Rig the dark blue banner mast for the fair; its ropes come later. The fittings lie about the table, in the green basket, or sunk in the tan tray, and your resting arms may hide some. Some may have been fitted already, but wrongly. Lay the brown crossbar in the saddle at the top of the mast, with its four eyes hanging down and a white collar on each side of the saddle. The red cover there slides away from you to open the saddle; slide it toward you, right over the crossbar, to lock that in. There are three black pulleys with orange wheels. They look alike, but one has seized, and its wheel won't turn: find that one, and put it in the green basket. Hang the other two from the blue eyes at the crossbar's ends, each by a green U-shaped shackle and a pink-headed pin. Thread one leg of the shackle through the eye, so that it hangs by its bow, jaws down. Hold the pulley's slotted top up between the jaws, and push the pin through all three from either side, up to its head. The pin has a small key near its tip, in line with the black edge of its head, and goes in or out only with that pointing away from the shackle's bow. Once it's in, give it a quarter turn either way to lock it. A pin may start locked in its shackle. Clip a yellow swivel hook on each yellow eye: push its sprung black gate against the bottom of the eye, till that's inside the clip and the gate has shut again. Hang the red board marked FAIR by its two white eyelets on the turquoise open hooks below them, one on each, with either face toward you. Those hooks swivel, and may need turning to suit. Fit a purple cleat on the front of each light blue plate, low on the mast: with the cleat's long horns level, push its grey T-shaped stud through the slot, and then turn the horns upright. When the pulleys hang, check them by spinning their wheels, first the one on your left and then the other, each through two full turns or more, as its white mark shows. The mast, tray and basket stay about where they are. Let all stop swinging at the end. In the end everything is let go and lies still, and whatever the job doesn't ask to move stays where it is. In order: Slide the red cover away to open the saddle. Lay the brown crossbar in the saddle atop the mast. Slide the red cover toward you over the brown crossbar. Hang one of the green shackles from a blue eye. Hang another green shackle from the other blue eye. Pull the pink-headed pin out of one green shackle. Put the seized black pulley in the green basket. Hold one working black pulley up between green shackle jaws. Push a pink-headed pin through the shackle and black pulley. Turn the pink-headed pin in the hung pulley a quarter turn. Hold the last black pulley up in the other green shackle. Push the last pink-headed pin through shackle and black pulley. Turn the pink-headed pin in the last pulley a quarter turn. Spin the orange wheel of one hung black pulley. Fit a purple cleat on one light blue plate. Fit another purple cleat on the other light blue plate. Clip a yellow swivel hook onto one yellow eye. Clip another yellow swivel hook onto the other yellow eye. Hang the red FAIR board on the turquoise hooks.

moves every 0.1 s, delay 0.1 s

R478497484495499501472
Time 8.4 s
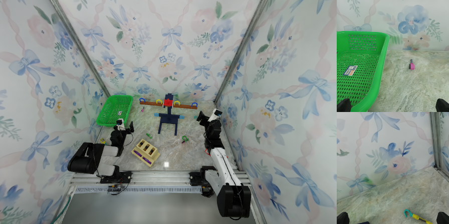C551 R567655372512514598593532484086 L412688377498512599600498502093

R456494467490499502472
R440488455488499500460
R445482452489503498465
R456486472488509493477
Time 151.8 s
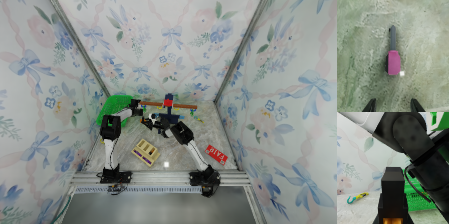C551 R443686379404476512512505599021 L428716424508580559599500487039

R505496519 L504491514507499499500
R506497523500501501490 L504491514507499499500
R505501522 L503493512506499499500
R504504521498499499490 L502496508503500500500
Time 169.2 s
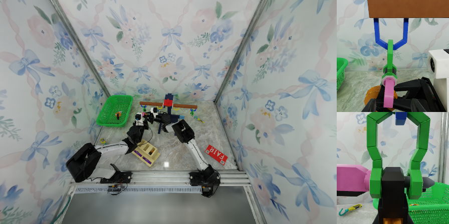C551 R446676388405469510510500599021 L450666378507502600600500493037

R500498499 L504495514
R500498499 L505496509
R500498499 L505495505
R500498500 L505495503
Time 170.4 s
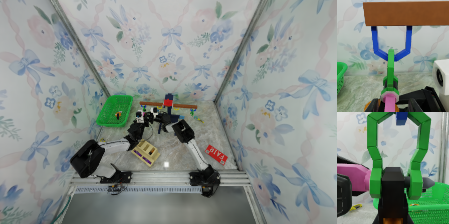C551 R446676387405469509510500599021 L451665381508500600600500492035

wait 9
L497501497
L494501495
L494501495
L494501495
L495502494
L496502494
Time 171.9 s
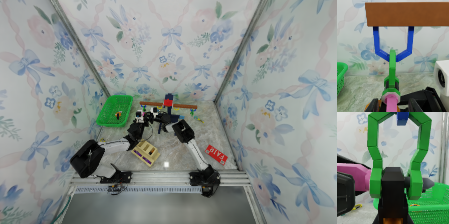C551 R446676387405469509510500600021 L451665381508500600600500492035

L496502494
L496502495
L497501496
L499501498
hold
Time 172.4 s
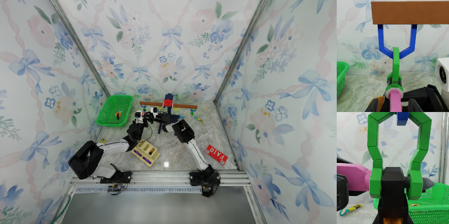C551 R446676387405469509510500600021 L450665380508500600600500492035

hold
L500501499500500500472
L500500500500500500472
L500500500500500500486
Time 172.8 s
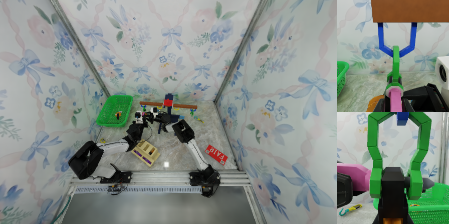C551 R446676387405469509510499600021 L450666380509500600600500491009

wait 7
L500499502500500495500
L501499503499500490500
L501499503498500476500
L501498504497500463500
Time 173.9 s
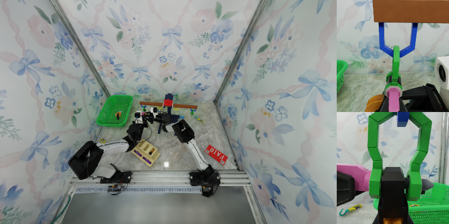C551 R446676387405469509510499600021 L450666380509500600599489491009

L502498504496501452500
L502498504496501446500
L502498504496501442500
L502498504495501440500
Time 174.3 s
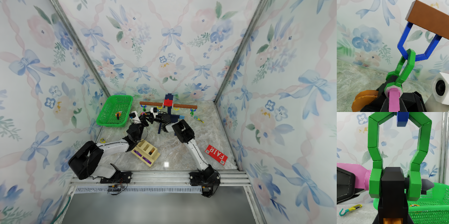C551 R446676387405469509510499600021 L450666380509500600582443493009

L502498504495501439500
L501498505495501439500
L501498505495501441500
L501498505496501443500
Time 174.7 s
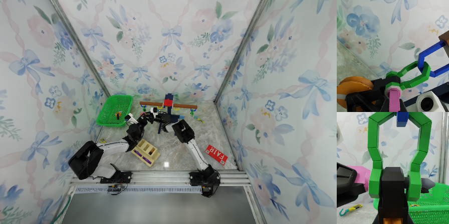C551 R446676387405469509510500600021 L450665380510500600539408496009

L501498504496500454500
L501498504497500464500
L501498504498500477500
L501499504499499486500
